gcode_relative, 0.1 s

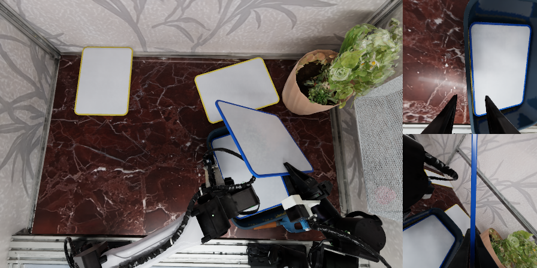R 281 -247 291, 81 57 -9, 47 -56 68, 5. L 237 -97 117, 32 -11 -94, 24 -95 19, 43. Camera 252 -37 828, 20 0 -98, 2 -100 0

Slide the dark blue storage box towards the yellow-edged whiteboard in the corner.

T1 G91 G1 X0.0 Y0.0 Z0.0 A0.0 B0.0 C0.0 S0.0
T2 G91 G1 X-0.4 Y-0.2 Z0.2 A0.1 B0.1 C0.0 S44.6
